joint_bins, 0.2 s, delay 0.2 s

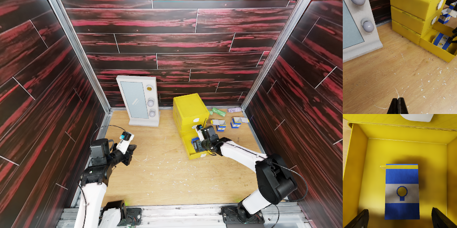R joints 26 94 57 -18 4 5, 368 -133 90, 52 19 -83, 34 -94 0, 71. L joints 7 47 45 -36 35 24, 266 239 242, 71 -49 -51, -56 -83 0, 0. Camera -76 60 882, 66 -2 -75, -2 -100 1

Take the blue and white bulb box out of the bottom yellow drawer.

127 135 129 134 128 127 234 128 128 128 128 128 128 0
